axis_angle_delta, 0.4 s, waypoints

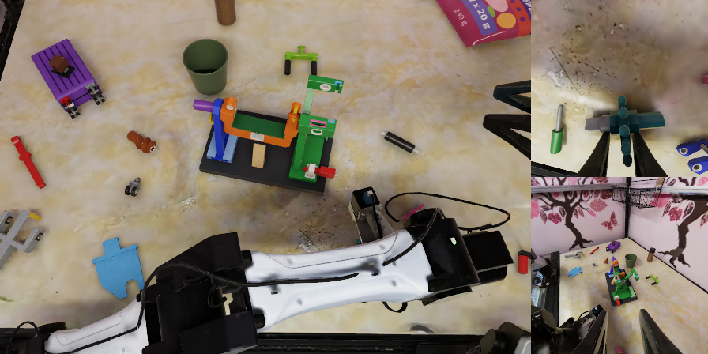R 248 -230 325, 44 85 -30, 89 -46 0, 38. L 147 -142 33, 24 9 -97, 27 -96 -2, 26. Camera -2 12 712, 41 1 -91, 1 -100 -1

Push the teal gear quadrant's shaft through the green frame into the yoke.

right position: 0.0 0.1 0.0; rotation: -0.31 -0.85 -0.42 0.1; gripper: 3.8
left position: 0.1 -0.2 0.8; rotation: -0.73 -0.19 -0.66 1.1; gripper: 2.6
